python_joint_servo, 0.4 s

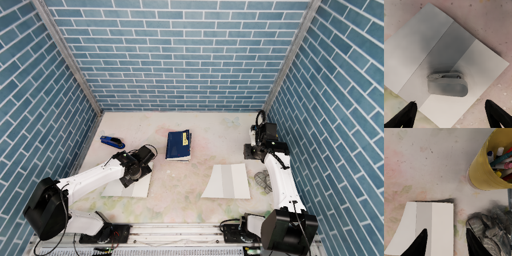R joints -10 70 64 -54 -5 -8, 300 -340 189, 49 0 -87, -1 -100 -1, 50. L joints -36 81 52 -54 -20 -73, 235 201 85, 30 20 -93, 61 -79 2, 84. Camera -134 -58 887, 64 -1 -77, -1 -100 1
right.servo_j([-0.166, 1.227, 1.115, -0.942, -0.080, -0.134])
right.gripper.move(0.050)
left.servo_j([-0.632, 1.409, 0.903, -0.936, -0.343, -1.274])
left.gripper.move(0.084)

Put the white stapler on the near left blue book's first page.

left.servo_j([-0.423, 1.146, 0.930, -1.023, -0.285, -0.707])
left.gripper.move(0.086)
